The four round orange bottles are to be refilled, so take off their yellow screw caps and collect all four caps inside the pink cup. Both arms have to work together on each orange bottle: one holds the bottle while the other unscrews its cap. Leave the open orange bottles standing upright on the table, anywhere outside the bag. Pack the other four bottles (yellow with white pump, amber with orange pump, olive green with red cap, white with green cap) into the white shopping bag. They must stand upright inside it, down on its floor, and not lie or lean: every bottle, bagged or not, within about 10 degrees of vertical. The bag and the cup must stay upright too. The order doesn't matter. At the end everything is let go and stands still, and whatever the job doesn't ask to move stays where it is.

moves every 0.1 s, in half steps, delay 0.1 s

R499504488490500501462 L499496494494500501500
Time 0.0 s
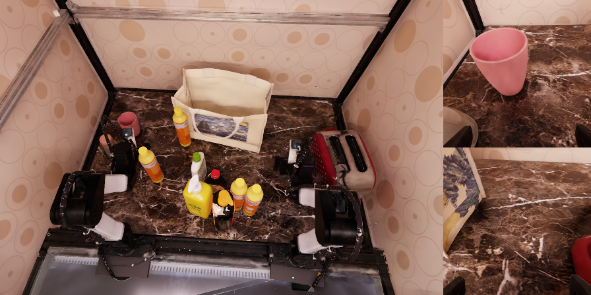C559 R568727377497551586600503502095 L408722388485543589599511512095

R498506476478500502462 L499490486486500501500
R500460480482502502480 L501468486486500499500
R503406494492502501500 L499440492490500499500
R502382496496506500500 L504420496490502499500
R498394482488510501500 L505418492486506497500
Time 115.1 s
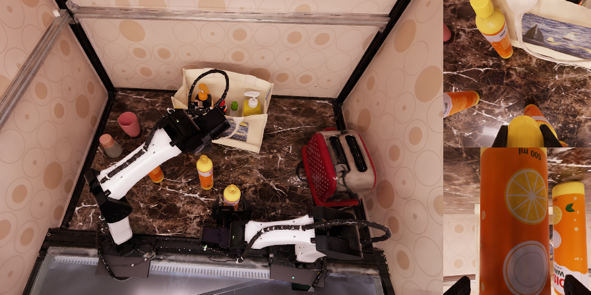C559 R509715324502545589400498503085 L471675364488586550599507511030

R525468442500508498500 L392556601471482508490
R506458429502506506500 L392568597466488505490
R495458422505506510500 L392572595466494503490
R474470430508508527500 L389574594466502497490
R457480441512510545500 L391574593469510493490
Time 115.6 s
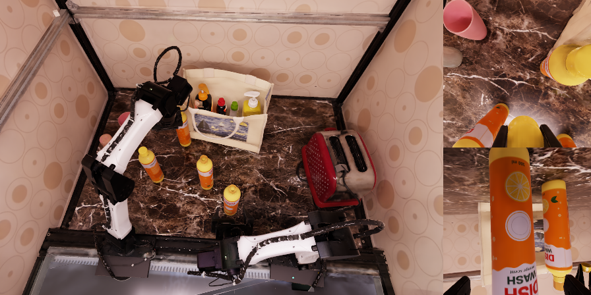C559 R503707308496545589401487502085 L440686386477593528595515527030

R441502461514514565500 L393578591473518488490
R421512471517514581500 L393580593477524484490
R406522484516516597500 L392580595484528479490
R397526489515516609500 L390580598492530477490
R397524495512516615500 L393576585498528476490
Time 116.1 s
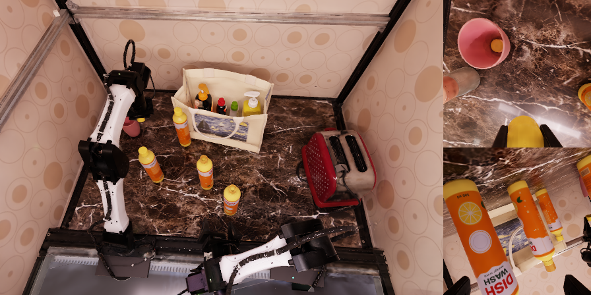C559 R491711303487536592414449508085 L415699402485597517597511522030

R400524498508518620500 L402570578504526476490
R406522506504520622500 L431556562506522479490
R413522511500522620500 L454544550507518483490
R421520519496524621500 L485528535505514490490
R427518520494526619500 L506518526505512492490
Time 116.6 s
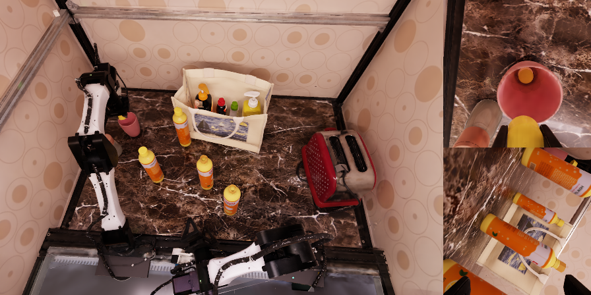C559 R475716304478525594464408516085 L395708410494598518599503516030

R432516524490526619500 L514516519503510492490
R434514528488526619500 L513516515501508494490
R432506532486524624500 L511516513501506494490
R433500534486524626500 L511516513501504494490
R431498536485522628500 L509516513502504496490
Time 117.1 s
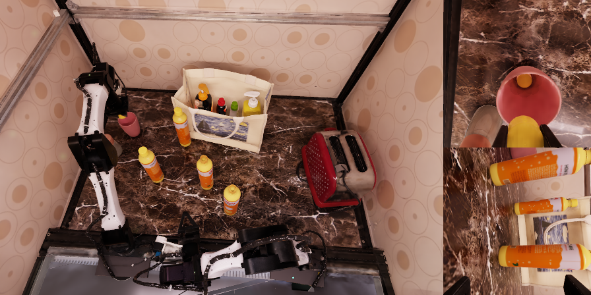C559 R463720311477519595534410527085 L396708412497598520599501513030

R431498540483520628500 L507516509
R426494546479514630500 L504512504
R420492551477508630500 L504506500
R415494559479496626500 L502504498
R411494566480488622500 L502502496
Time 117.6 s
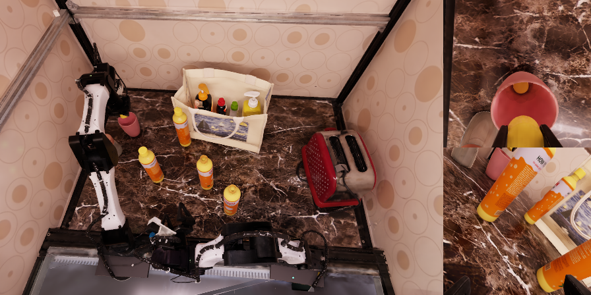C559 R453721320475515596581449529085 L397709413498598521599500512030

R424494573487482607500 L502500496
R434490578492478597500 L502500496
R453486564496480577500
R466486549499482558500
R476486520500486542500
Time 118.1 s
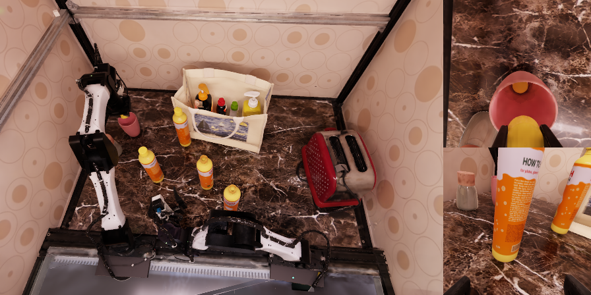C559 R444722338464506593593492537085 L397710413498598521599500512030

R478490502501488530500
R483498493500492522500
R487504493499494516500
R490508495499496514500
R492508495499496514500
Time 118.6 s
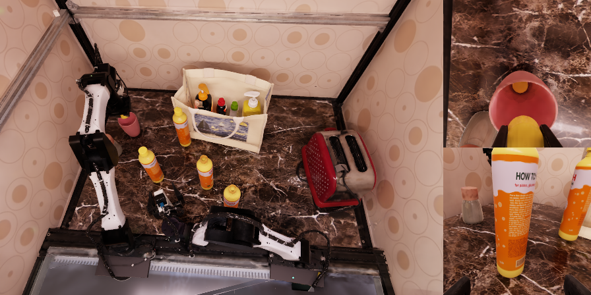C559 R443720338460503592592498540085 L397710413498598520599500512030

R494508495499498510500
R498502496499498508500
R498496496
R498496496
hold
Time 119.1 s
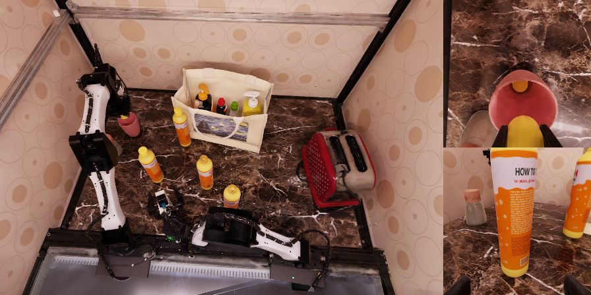C559 R442721338459502591591503541085 L397710413498598520599500512030

hold
hold
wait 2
R488506519499498494500 L499512512504500500490
R473510536499494492500 L498526524506500499490
R464510569499496492500 L496542524
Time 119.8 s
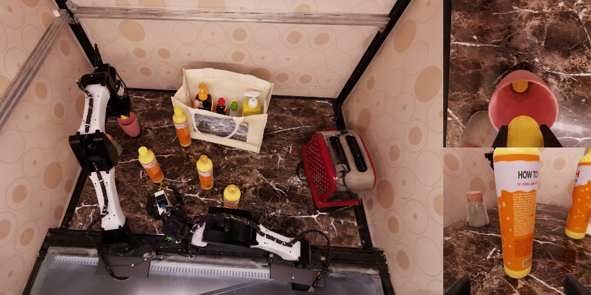C559 R439720339457501590590505543085 L397712413498598520599500512030

R464516595499498490500 L496552524
R469518605499502490500 L498554520502500500490
R470516599499502490500 L496538520
R474514572499500492500 L496524524508500501490
R482514552497500492500 L497532516502500500490
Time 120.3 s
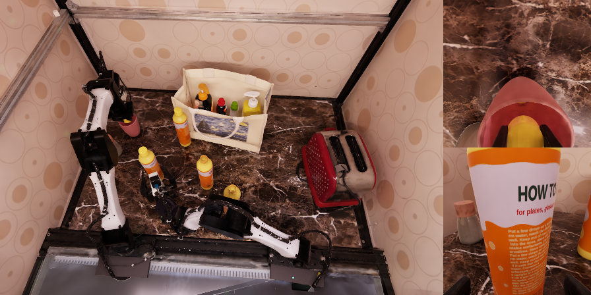C559 R433719358460499591591506540085 L397720415498598520599500512030

R490518525497498490500 L499526510
R495518512497498490500 L497518510
R501520510497500492500 L499518508
R503518510498502494500 L499518508
R503516510498502494500 L499518508
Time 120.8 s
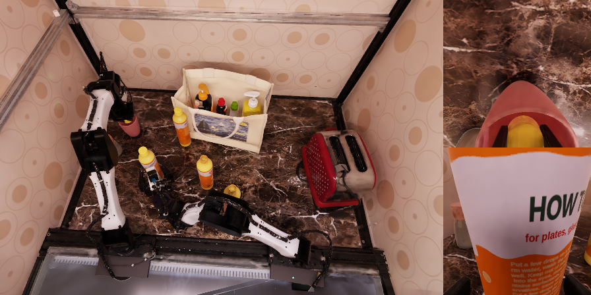C559 R431720359458500591591504542085 L397721415498598520599500512030

R505514508498502494500 L499518506
R504510506 L499516506
R502508506 L498510504
R502504506 L498504502
R502502504
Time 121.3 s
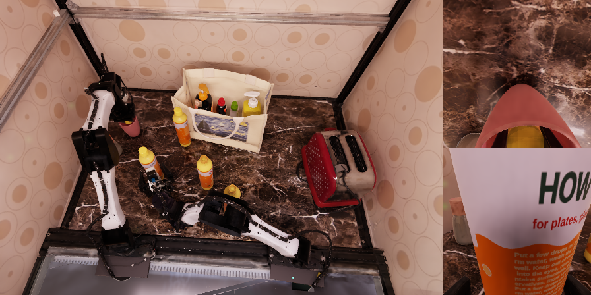C559 R431721359459502591591503541085 L397723416498598520599500512030

hold
hold
hold
R500498500500500502460 L500500498500500500514
R500498500500500502460 L500500498500500500508
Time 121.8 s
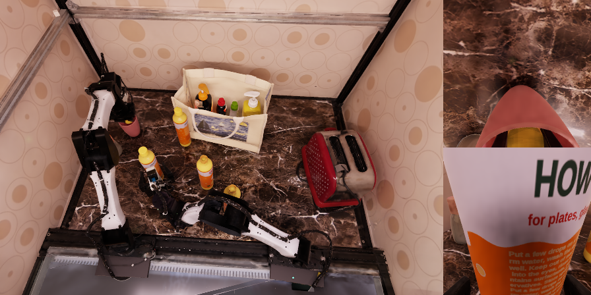C559 R431722360459503591591503541066 L397723416498598520599499512030

R500498500502500500460 L500500498500500500506
R500498500502500500460
R500498500502500500460 L500496500
R500498500500500500460 L500494500
R500498500500500502460 L500494500
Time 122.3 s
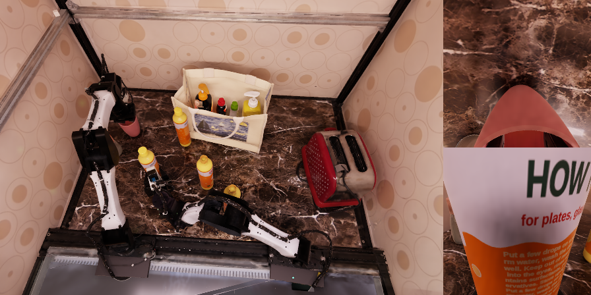C559 R432722360459503591591503541046 L397724416498598519599499512037

L500494500
L500494500
L501478488496500500500
L502464474492500499500
L503440466492500499500
L505424463492502499500
L509404469498508498500
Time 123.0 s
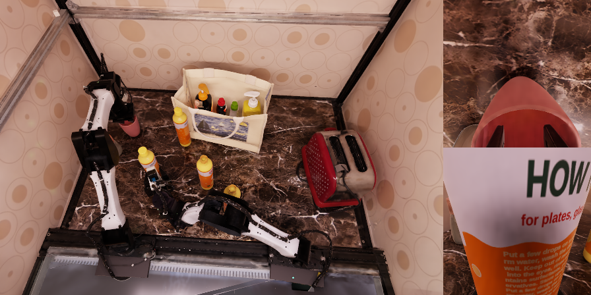C559 R432721360459502591591503541046 L397719413499599515599499512037

L514390475504516498500
L523398462503532494500
L530412445501548490500
L541422414499568486500
L547414392502582482500
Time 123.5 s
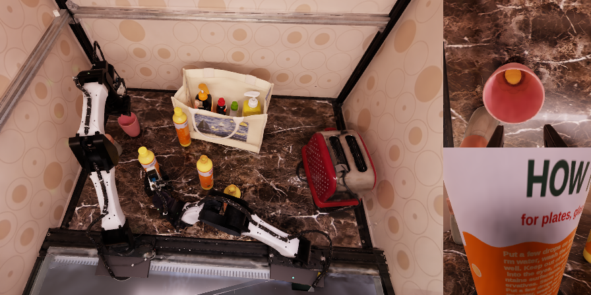C559 R432721360459502591591503541046 L402703406508598516599494486037

L549412371512592479500
L551416365520598476500
L557428363528602478500
L561436370538604477500
L570444374546598474500
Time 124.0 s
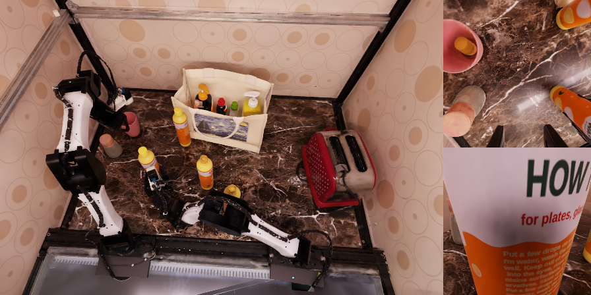C559 R432721360459502591591503541046 L410691380527595513578486439037

L572446380552590472500
L575454395552574470500
L577462409549562468500
L565474436538546471500
L552482455526532476500
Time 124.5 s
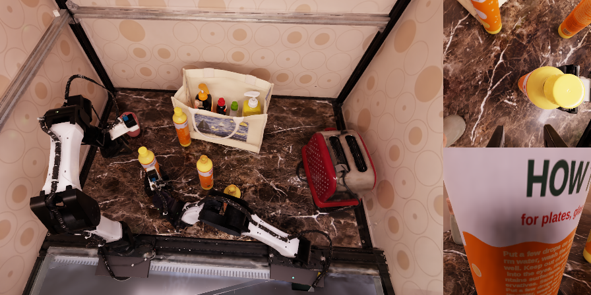C559 R432721360459502591591503541046 L423686356550585519541497409037

L535484481516518481500
L521486492511510487500
L516486499507506489500
L512486497507504491500
L512486497505502492500
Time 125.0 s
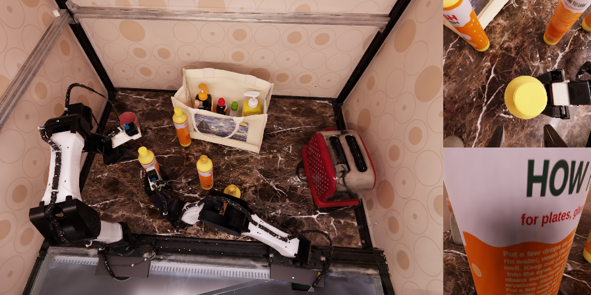C559 R432721360459502591591503541046 L425686355554582520535500406037

L512486495503502492500
L508488495503500494500
L506492496
L502496496
hold
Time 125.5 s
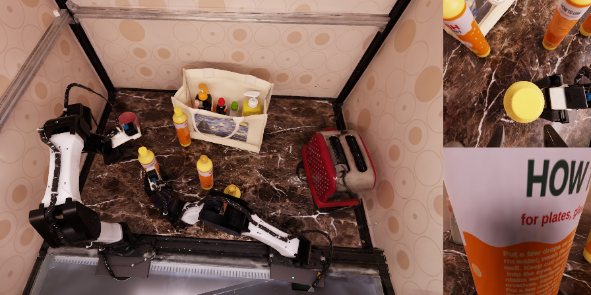C559 R432721360459502591591503541046 L427684355557579522534501406037

hold
hold
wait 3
L511506509498498500519
L522512518500496500519
L530514520500496500510
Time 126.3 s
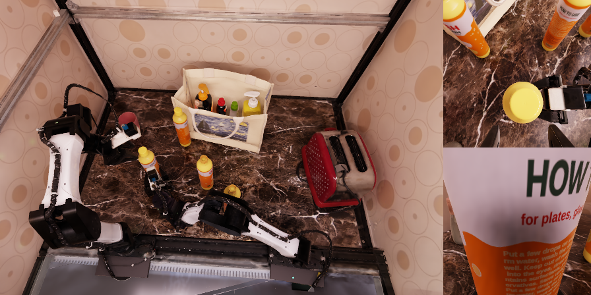C559 R432721360459502591591503541046 L428685355557579521535499406055

L534514521
L528508518502498502500
L521506514
L511502511504498504500
L505500510504498504500
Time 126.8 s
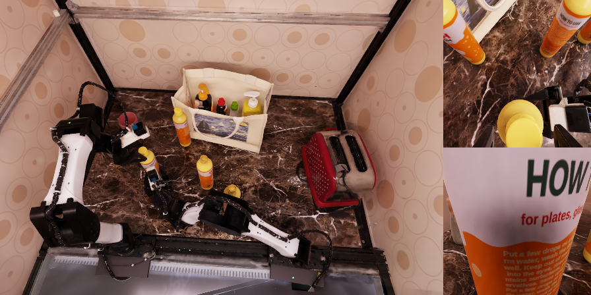C559 R432721360459502591591503541046 L433687357559579519534498406055

L501498510504498506500
L501498508504498506500
L501498508504498506500
L499498506504498506500
L499498506
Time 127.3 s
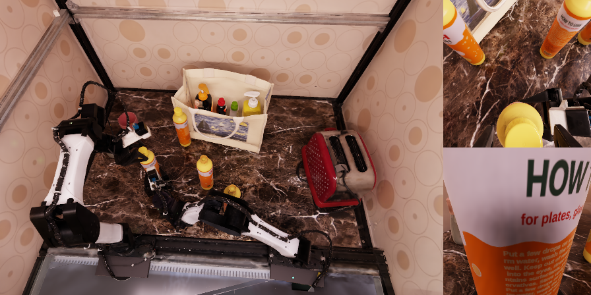C559 R432721360459502591591503541046 L434687357558579520535498406055

L498500504
hold
hold
hold
hold
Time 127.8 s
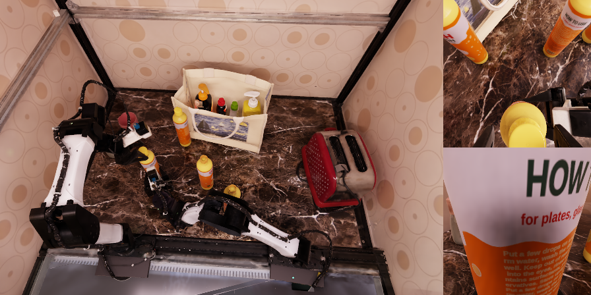C559 R432721360459502591591503541046 L433687357556580521536500407055

hold
L500498498500502500460
L500498498500502500460
L500498498500502500464
L500498500500500500470
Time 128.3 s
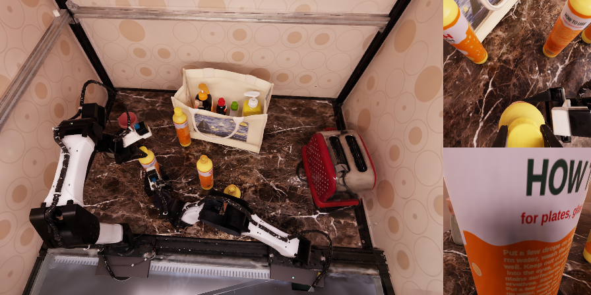C559 R432721360459502591591503541046 L433687357557580521536500407030

L500498502500500500470
L498498502502500500470
L491498517500472500490
L482498530498442500490
L476498528498414500490
L472498524498396500490
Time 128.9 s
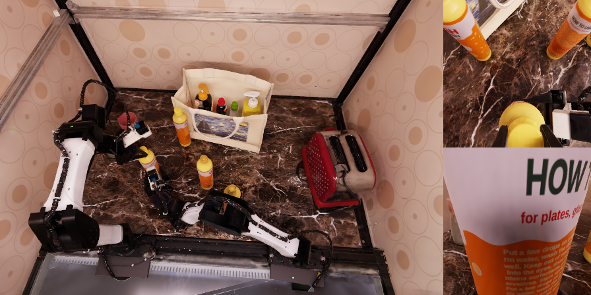C559 R431721360458502591591503542046 L433687358550580532555499416030

L468498521500386500490
L465498519500380498490
L465500515502378496490
R504500502 L463500511501376494490
R504500502 L464500507503376494490
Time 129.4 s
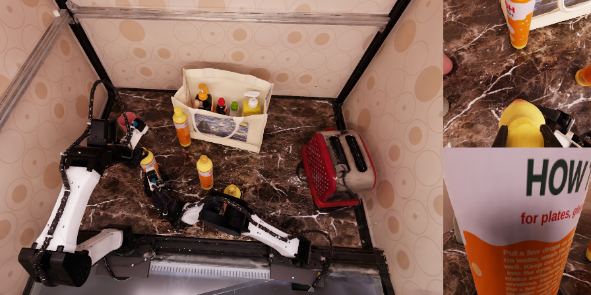C559 R431721359458502591591503542046 L432687357524581554591501458030

R504500504 L464500503503376494490
R504500504 L464500497504378496490
R504500504 L465502493504380496490
R502500504 L469500493502386498490
L473500490502392498490
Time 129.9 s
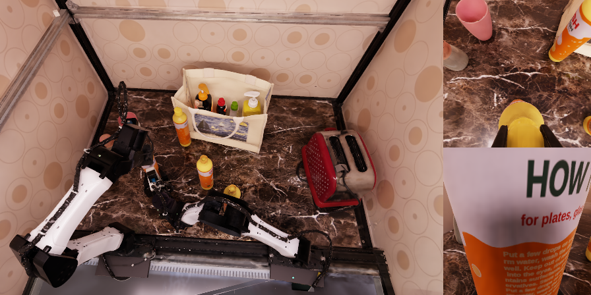C559 R431721359458502591591504542046 L431686357488580559598499521030

L477502492500408504490
L482502496499422508490
L482482500505442510490
L480460504511460509490
L484450501517476513490
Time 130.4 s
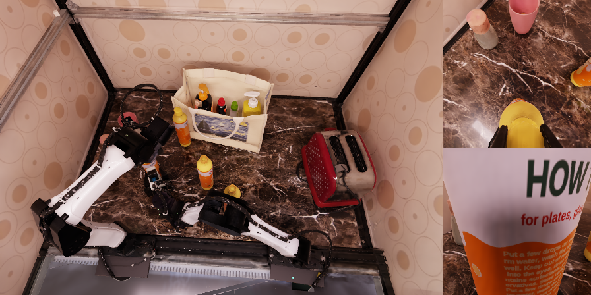C559 R432721360459502591591504541046 L432683357465580549581499559030

R498500496 L490446501521488514490
R498500496 L490466501515492517490
R498500496 L486482503509494515490
L483488507507492513490
L485490507507494511490
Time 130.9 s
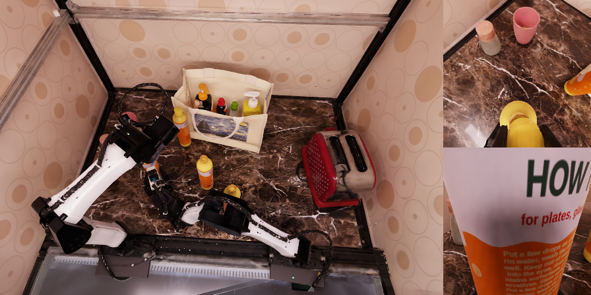C559 R432721360459502591591503541046 L432679356462576553579497561030

L487490507505494512490
L489490507505496512490
L491492507505496510490
L494496504502498506490
L496498502
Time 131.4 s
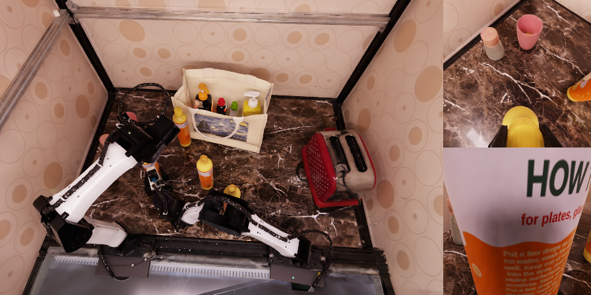C559 R432721360459502591591503541046 L431678357458573554578499562030

hold
hold
hold
R500500500500498500540 L495502516489508509490
R500500500500498500540 L489504533477516516490
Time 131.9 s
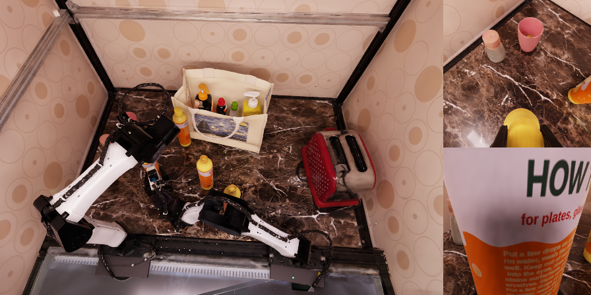C559 R432721360459502591591503541052 L431677357457572554579500562030

R500500500500500500534 L475520566459520519490
L461538588443520519490
L455564608432528506490
L454582616427534492490
L452592616434544475490
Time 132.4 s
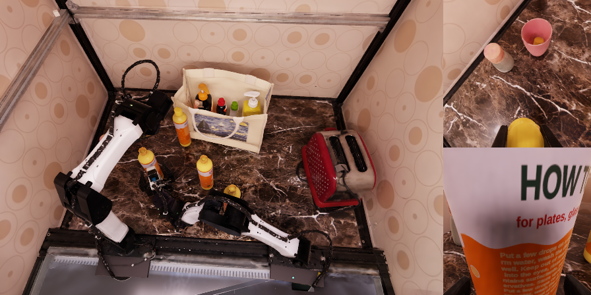C559 R432721360459502591591504541085 L419685380452583530581528552030

L456592620443550463490
R513496483502502502500 L456592618458556451490
R525490468502506506500 L456588624471558446490
R547492434501508506500 L455582612486554447490
R556482403501510508500 L457574604498550450490
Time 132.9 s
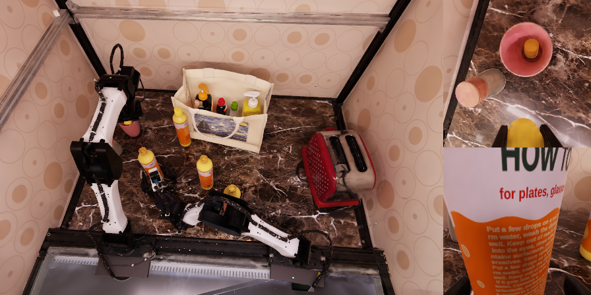C559 R437726355461504592592501539085 L402703404479596516595517527030

R573466387501514510500 L472556575502542458490
R587456388503520514500 L483538560507532465490
R602460419503528512500 L503518538508524475490
R612472444501534508500 L514506525508518481490
R594478472501532506500 L521504514505514486490
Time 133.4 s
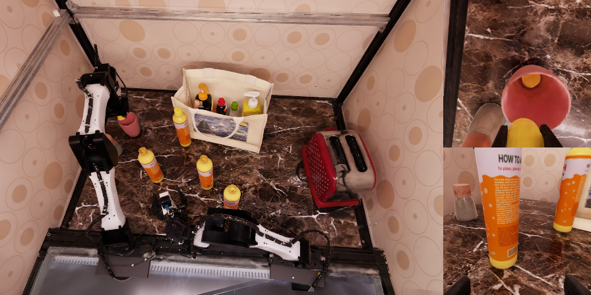C559 R450724336467503594595500533085 L395709411492598517599505516030

R575480484501526506500 L517502515505510488490
R543478490501518506500 L515502515505506490490
R523480492500510504500 L513504513505506490490
R511480493500506504500 L511508509503504492490
R508482495 L507508507501502494490
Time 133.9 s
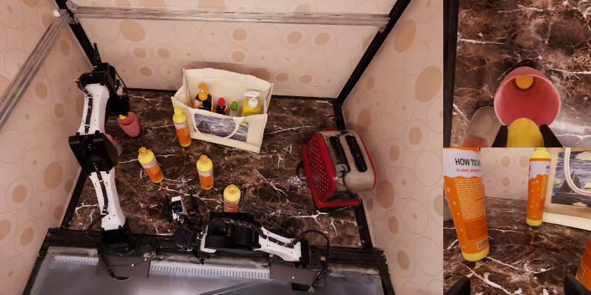C559 R459724334478502598598501522085 L397708412497598520599500512030

R505482494 L504510504
R503484494 L502510500
R501486494 L500506500
R502492498
hold
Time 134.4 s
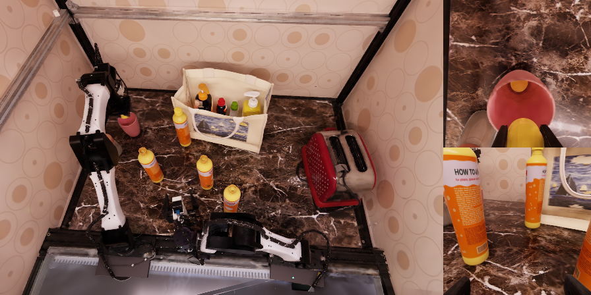C559 R460721334479502598598503521085 L398709413499598520599499511030

hold
hold
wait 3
L497512510504500502490
L496526522506500501490
L496540522
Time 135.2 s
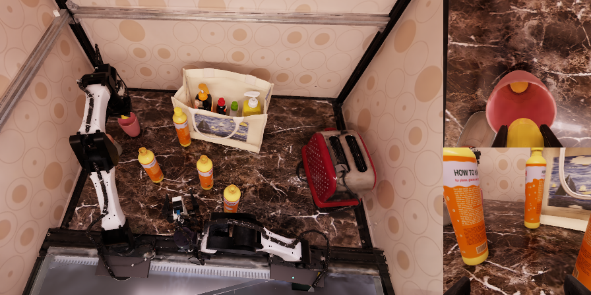C559 R460721334479502598598503521085 L398714413499598519599499511030

L496542522506500501490
L498542518
L498530518
L497522516506500501490
L497518512
